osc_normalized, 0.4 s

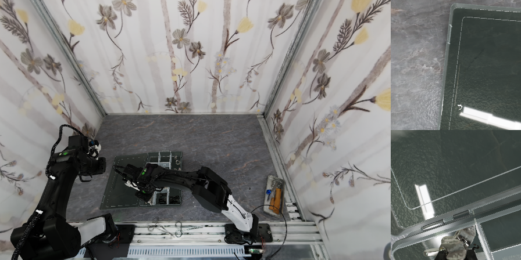R 156 163 63, 3 27 -96, 93 -35 -7, 15. L 238 365 162, 32 5 -95, 16 -99 0, 20. Camera -130 -74 887, 64 0 -77, -1 -100 0

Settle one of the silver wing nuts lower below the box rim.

[-0.008, -0.013, -0.002, -0.116, 0.103, -0.404, 1.00, 0.000, 0.000, 0.000, 0.000, 0.000, 0.000, 0.57]
